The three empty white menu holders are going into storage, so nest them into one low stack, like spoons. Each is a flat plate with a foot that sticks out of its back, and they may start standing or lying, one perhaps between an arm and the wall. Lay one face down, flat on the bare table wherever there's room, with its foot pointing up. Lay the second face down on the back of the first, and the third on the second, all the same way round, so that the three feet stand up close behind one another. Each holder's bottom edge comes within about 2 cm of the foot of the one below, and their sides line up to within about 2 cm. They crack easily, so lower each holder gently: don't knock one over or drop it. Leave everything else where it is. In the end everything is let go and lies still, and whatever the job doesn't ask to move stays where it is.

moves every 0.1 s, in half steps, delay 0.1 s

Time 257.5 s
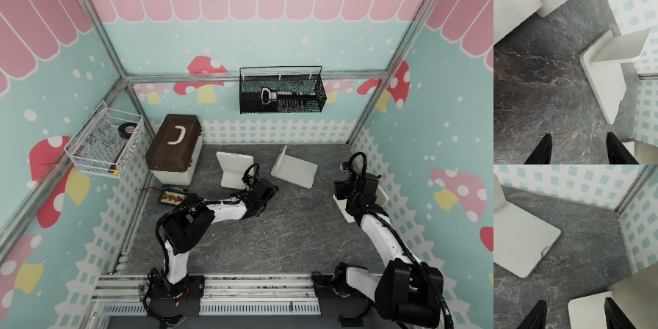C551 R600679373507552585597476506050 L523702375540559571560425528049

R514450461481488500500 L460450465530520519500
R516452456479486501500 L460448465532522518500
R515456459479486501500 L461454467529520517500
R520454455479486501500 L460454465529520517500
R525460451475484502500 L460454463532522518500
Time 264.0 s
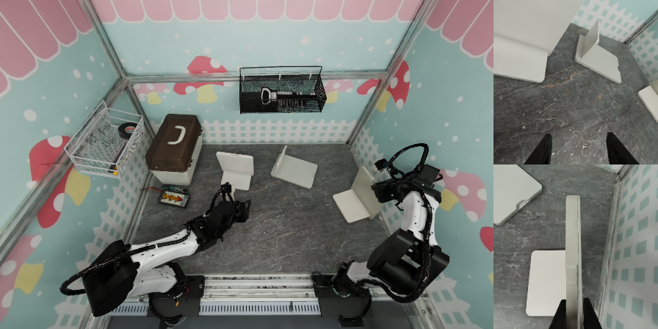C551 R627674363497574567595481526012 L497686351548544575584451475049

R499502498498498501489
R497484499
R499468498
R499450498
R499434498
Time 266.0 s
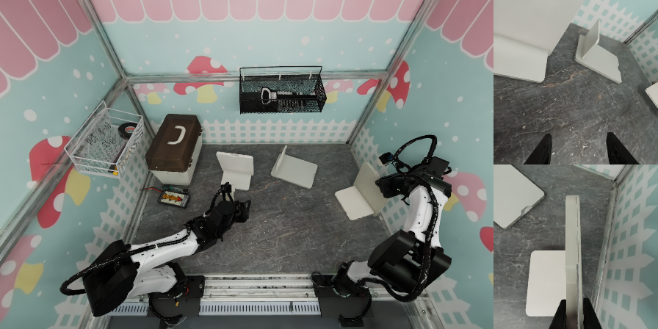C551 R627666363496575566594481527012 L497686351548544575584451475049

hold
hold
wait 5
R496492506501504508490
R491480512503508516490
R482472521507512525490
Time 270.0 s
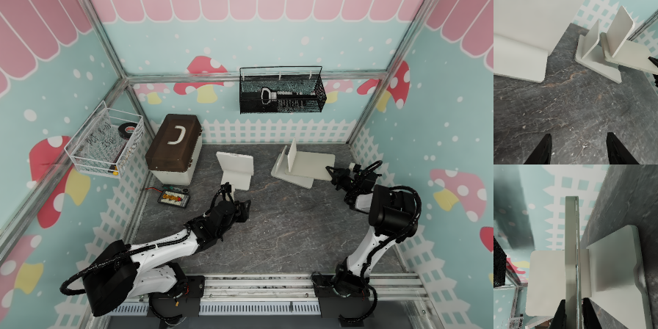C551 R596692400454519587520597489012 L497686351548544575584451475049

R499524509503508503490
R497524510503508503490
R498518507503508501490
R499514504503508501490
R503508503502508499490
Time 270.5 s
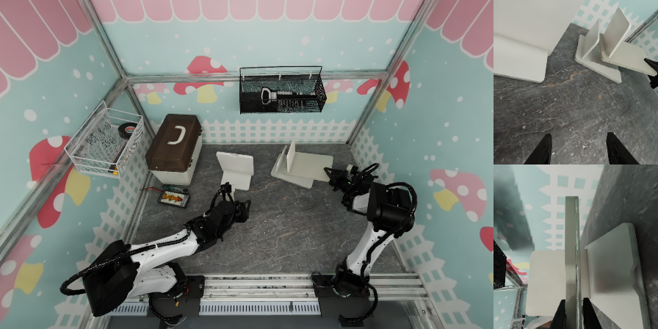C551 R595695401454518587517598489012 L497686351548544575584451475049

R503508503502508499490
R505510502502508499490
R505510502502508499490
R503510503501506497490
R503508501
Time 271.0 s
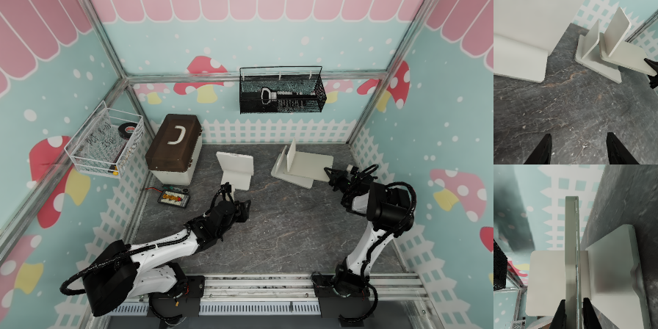C551 R595696401455517588517598490012 L497686351548544575584451475049

R501502502
hold
hold
hold
hold
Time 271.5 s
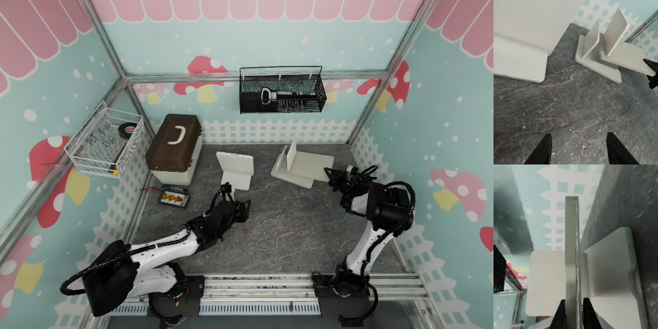C551 R595696401457517589517598490012 L497686351548544575584451475049

hold
R491510505
R483520512
R480528516
R481528517
R493510515
R500498517506502500490
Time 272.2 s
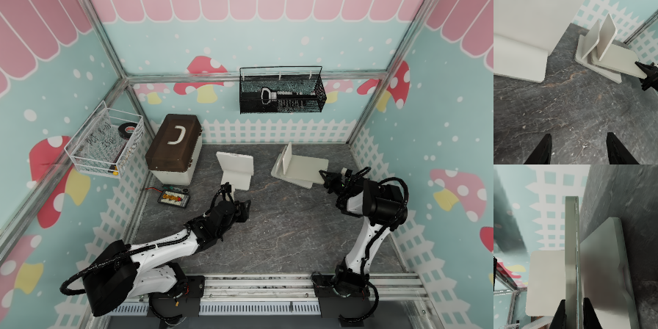C551 R591703402456520587517598487012 L497686351548544575584451475049

R503492516508502499490
R503494516508502499490
R503498514506500500490
R502494512
R504500511
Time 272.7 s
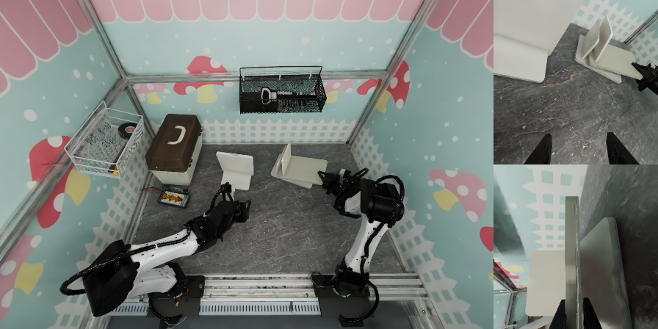C551 R591705403456518588518598489012 L497686351548544575584451475049

R503504509
R503504509
R503508508
R503512508
R503510508
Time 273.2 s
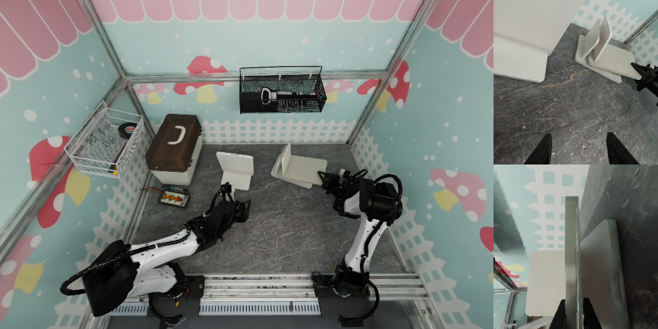C551 R591706403456516588518598491012 L497686351548544575584451475049

R503508508
R504508505
R504508505
R504508505
R504508505
R503508503
R503506501
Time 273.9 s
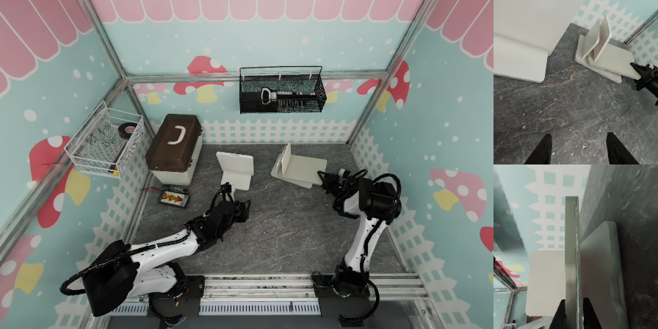C551 R591707404456515588518598492012 L497686351548544575584451475049

R503506501
R502506499
R502506499
R501506497
R501506497
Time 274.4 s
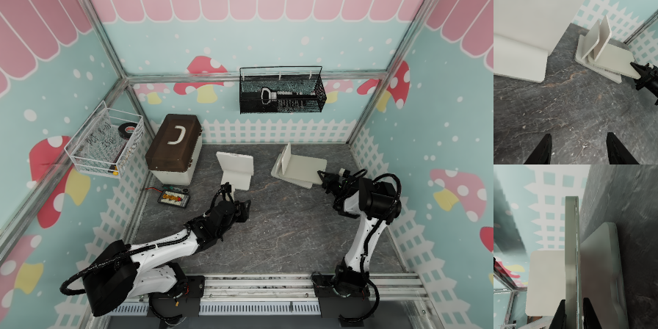C551 R591707405456516588518598491012 L497686351548544575584451475049

R501506497
R501506497
R501506497
R501506497
R501506497498500501514
R499506498498500501509
R499506498498500501507
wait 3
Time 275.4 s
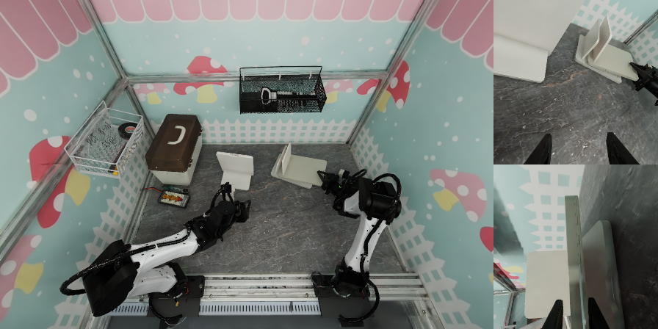C551 R591708404456517588517598489021 L497686351548544575584451475049

hold
R498502501495500498509
R499506503489502498509
R497514503480502497510
R494514506475502494505
R493506511472502493509
R492500513471502491506
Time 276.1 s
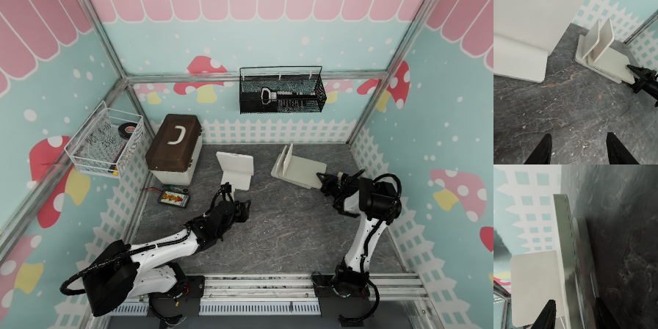C551 R591713404457528586516596477035 L497686351548544575584451475049

R491500512473500490508
R490506508474500492505
R497502492481500494500
R503498480485500495500
R510496467490498497500
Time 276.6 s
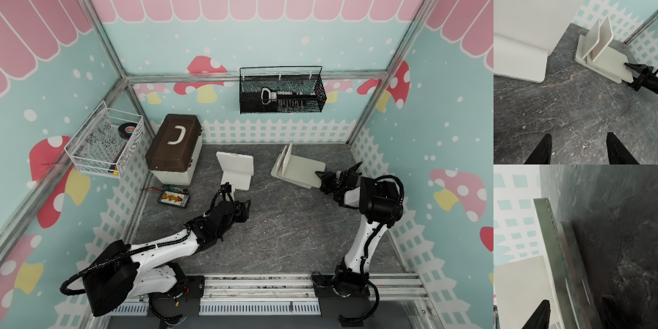C551 R591715406459541581519591463044 L497686351548544575584451475049

R515496459492498496500
R517494452
R519494451
R517494452
R515492452
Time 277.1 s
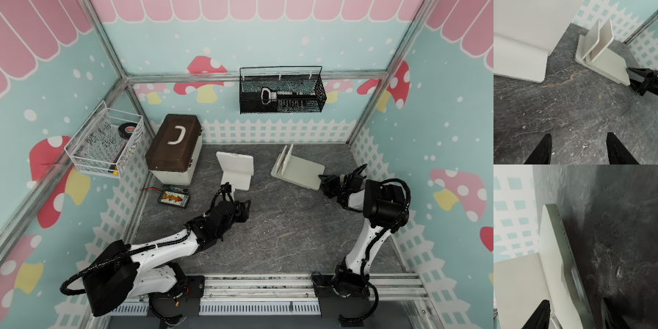C551 R594715399460544580520590460044 L497686351548544575584451475049

R513490453
R511488452501494497500
R502478457506488494500
R493468462511482490500
R481454471517474483500
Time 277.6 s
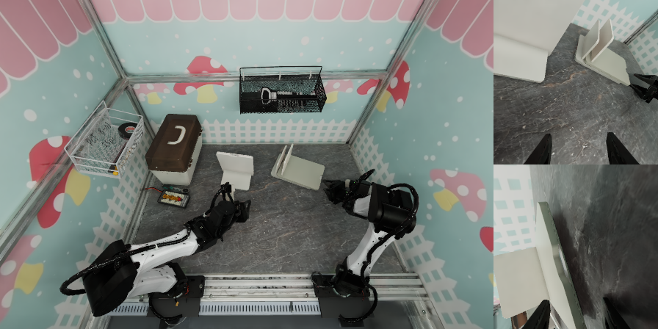C551 R597715392460545580521590461044 L497686351548544575584451475049

R472446476522470479500
R462442482525464474500
R452444485526460472500
R443446488527458469500
R435442495529456469500
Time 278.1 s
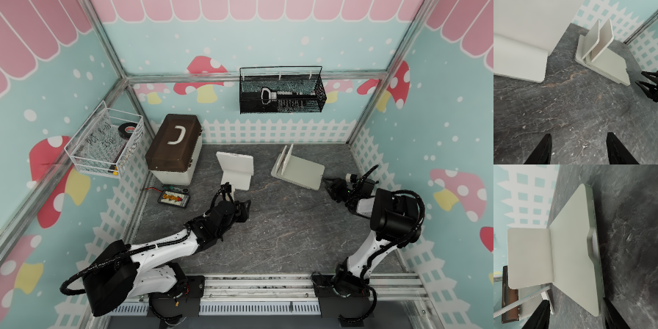C551 R594706389453539579538590478044 L497686351548544575584451475049

R430438501532456470500
R431436503534456469500
R429438504534456469500
R429438502532456470500
R427438502534458469500
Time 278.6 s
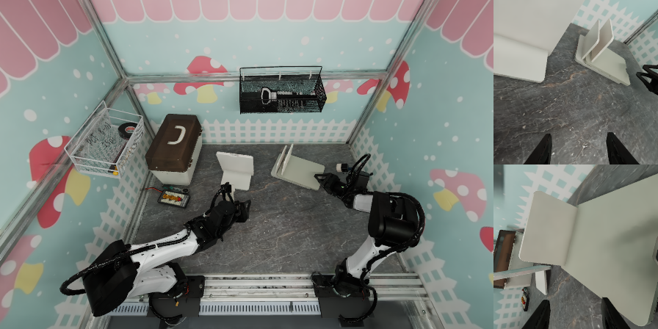C551 R582697391441535572556582506044 L497686351548544575584451475049

R426438501534458469500
R425442499534458469500
R425442497534458469500
R427442496534458471500
R426442494534460471500
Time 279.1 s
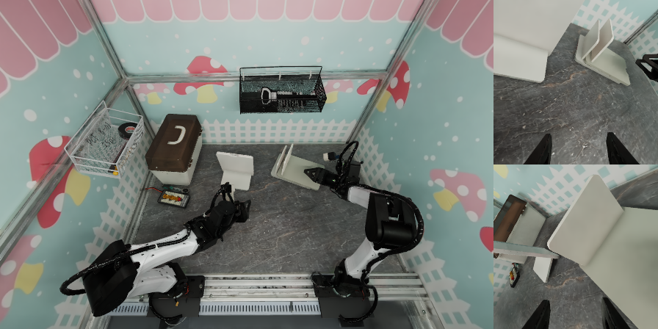C551 R568688393431534563565567536044 L497686351548544575584451475049

R425442492534460471500
R425442491534460471500
R425442491534460471500
R426444490534460471500
R426450488534462471500
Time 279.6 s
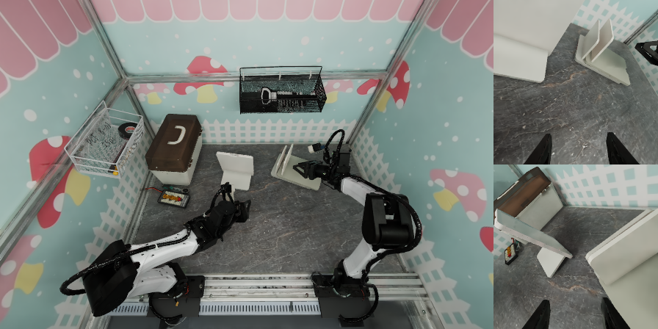C551 R554679394422534553563544564044 L497686351548544575584451475049

R428456487534462471500
R428464487532464470500
R428470489530464470500
R428478489529464469505
R428488489527464469505
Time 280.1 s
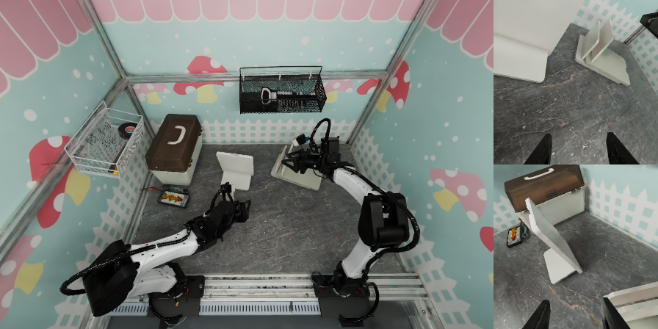C551 R539668394417535543550515585045 L497686351548544575584451475049

R428492487527466469500
R428492487527466469500
R450500486517476477500
R456502488514478478500
R460508489510482481500
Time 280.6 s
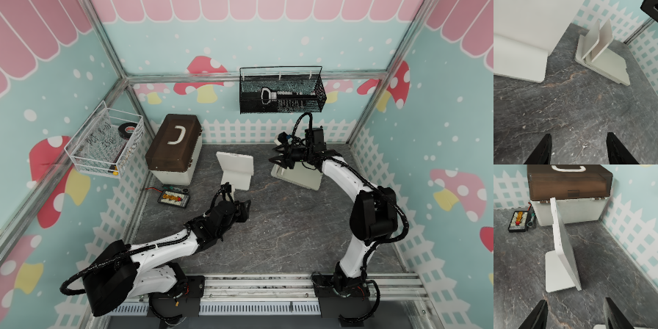C551 R525663394415540534532490594048 L497686351548544575584451475049

R455506493510482481500
R464508487507484485500
R471510489504488488500
R476512492501490491500
R476512493499492492500
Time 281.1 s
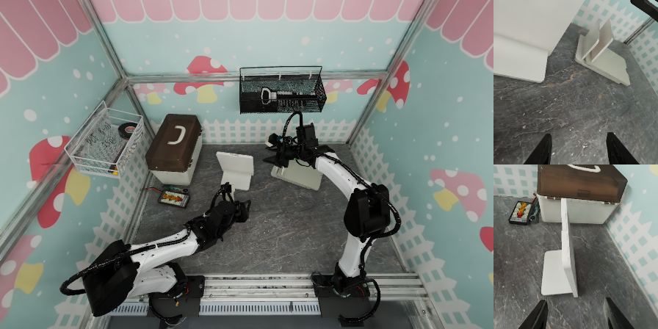C551 R518663394415544530523479595048 L497686351548544575584451475049

R475510494499492492500
R476508492500494494500
R478506491500494494500
R478508493500494494500
R481506494500494494500
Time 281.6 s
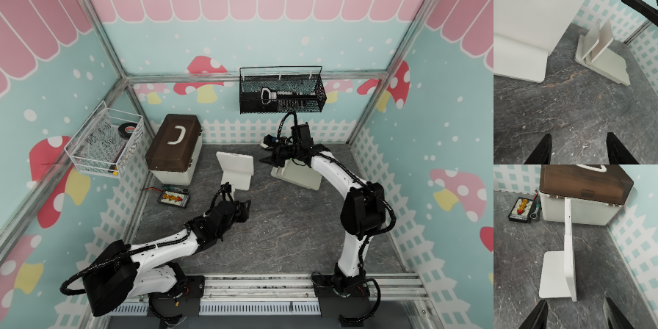C551 R514664394416546529519475595048 L497686351548544575584451475049

R487506492496496495500
R492506490495496498500
R494506489495496498500
R494506489495496498500
R494506489495496498500
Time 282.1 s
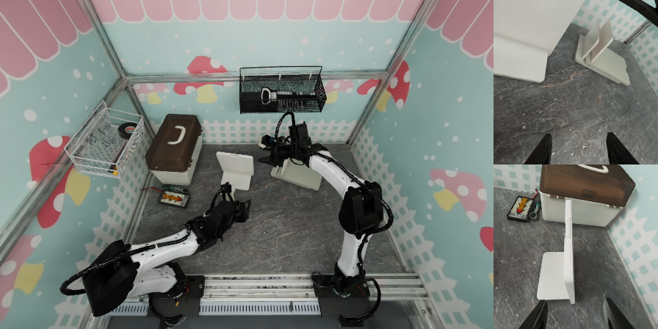C551 R513664395416546528517474595048 L497686351548544575584451475049

R495506491495498498500
R495504493
R498502494
hold
hold
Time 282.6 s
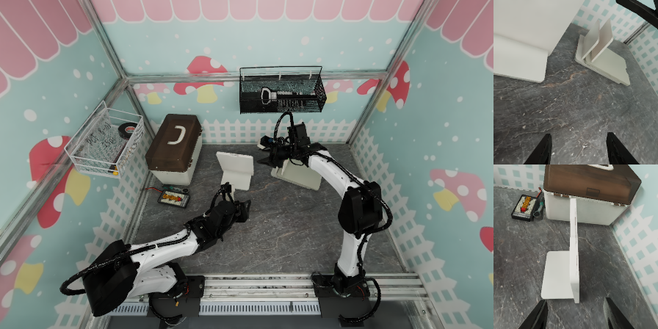C551 R512665393416548526516476596048 L497686351548544575584451475049

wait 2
R481508507
R462518511503498501500
R443528518
R436532523503498503500
R457518522
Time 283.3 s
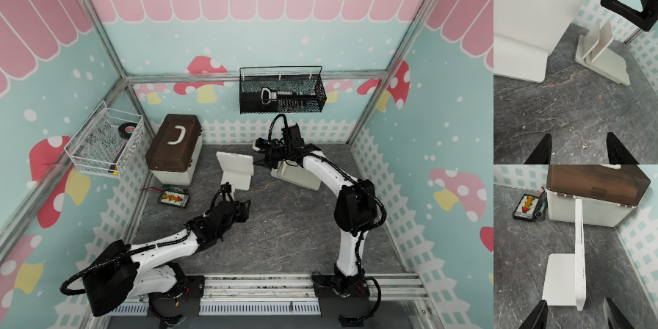C551 R506669394416549524513476596048 L497686351548544575584451475049

R466508525506502504500
R471500525506504504500
R468500524506504506500
R469506520504502505500
R474508516
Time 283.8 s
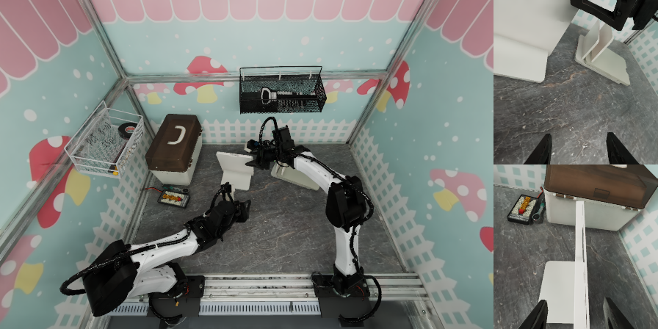C551 R498673396415548523512475596048 L497686351548544575584451475049

R480504516
R486500514503504503500
R486498514503504503500
R484500514503502503500
R482502515
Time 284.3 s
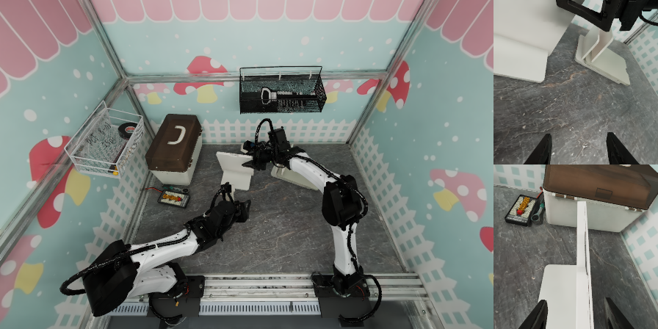C551 R495675397415548523512475596048 L497686351548544575584451475049

R486504514
R489500510
R493496509
R496494508
R496494508
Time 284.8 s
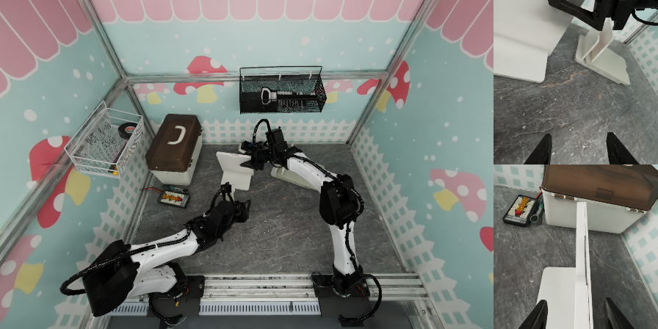C551 R493676398415548523512475596049 L497686351548544575584451475049

R496496508
R498496507
R498498505
hold
hold
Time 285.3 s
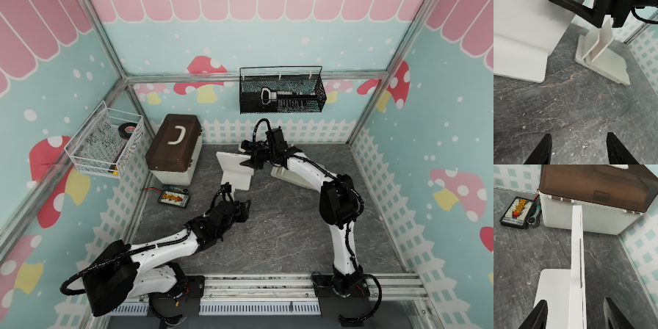C551 R493675399415547524513475596049 L497686351548544575584451475049

hold
hold
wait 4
R502502499500500500460
R502502499500500500460
R502502499500500500470
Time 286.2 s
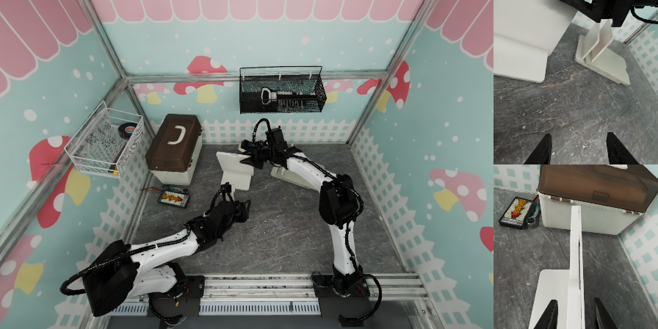C551 R493675399415546524514474596021 L497686351548544575584451475049

R501502497500500500488
R501502497500500500489
R501504497500500500489
R501488497
R501472497
R501452497
R501434497
